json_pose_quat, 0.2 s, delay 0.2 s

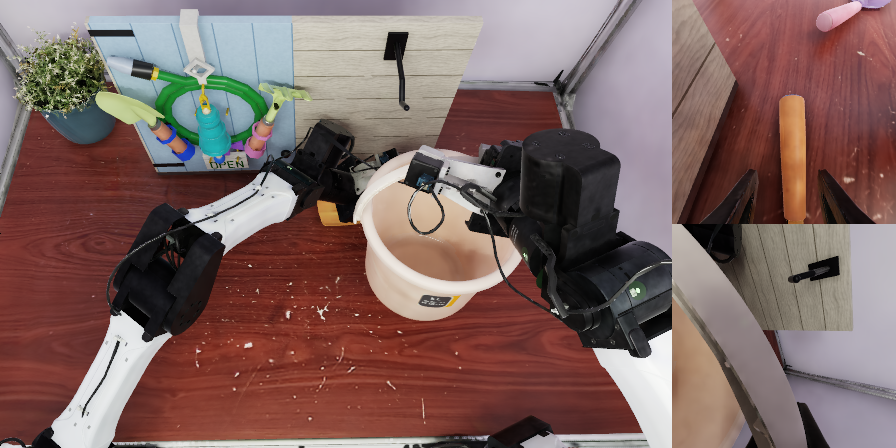R 323 -219 364, 85 4 -52, 52 -22 83, 13. L 454 -144 37, 17 -77 -61, -98 -20 -2, 45. Camera -7 -7 861, 44 -6 -90, -2 -100 5
{"right": {"position": [0.323, -0.219, 0.364], "rotation": [0.290, 0.674, 0.554, 0.392], "gripper": 0.013}, "left": {"position": [0.454, -0.144, 0.037], "rotation": [0.270, 0.692, -0.572, 0.347], "gripper": 0.045}}

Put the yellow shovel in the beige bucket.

{"right": {"gripper": 0.000}, "left": {"position": [0.451, -0.147, 0.017], "rotation": [0.266, 0.703, -0.569, 0.333], "gripper": 0.027}}
